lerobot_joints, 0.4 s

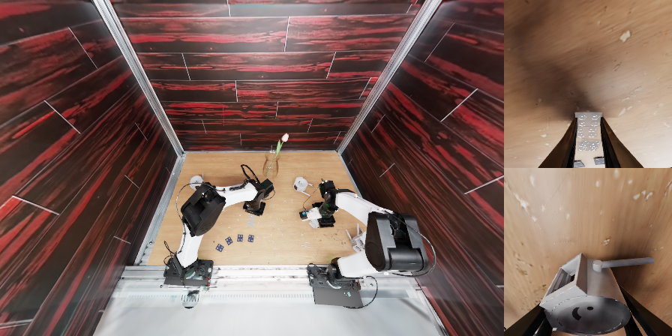R joints 2 91 48 -47 0 -96, 242 -294 27, 0 0 -100, 99 13 0, 74. L joints -45 119 81 -52 0 -29, 265 35 13, 0 -1 -100, -29 -96 0, 32. Camera -58 26 795, 63 4 -78, 5 -100 -1
{"right_j1.pos": 1.6, "right_j2.pos": 90.7, "right_j3.pos": 48.0, "right_j4.pos": -47.4, "right_j5.pos": -0.2, "right_j6.pos": -95.7, "right_grip.pos": 79, "left_j1.pos": -45.5, "left_j2.pos": 118.8, "left_j3.pos": 81.2, "left_j4.pos": -52.0, "left_j5.pos": 0.3, "left_j6.pos": -29.1, "left_grip.pos": 34}

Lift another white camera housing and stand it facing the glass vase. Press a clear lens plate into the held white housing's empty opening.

{"right_j1.pos": 1.5, "right_j2.pos": 90.0, "right_j3.pos": 48.1, "right_j4.pos": -47.8, "right_j5.pos": -0.4, "right_j6.pos": -95.5, "right_grip.pos": 33, "left_j1.pos": -45.5, "left_j2.pos": 119.0, "left_j3.pos": 81.2, "left_j4.pos": -52.5, "left_j5.pos": 0.4, "left_j6.pos": -28.9, "left_grip.pos": 26}
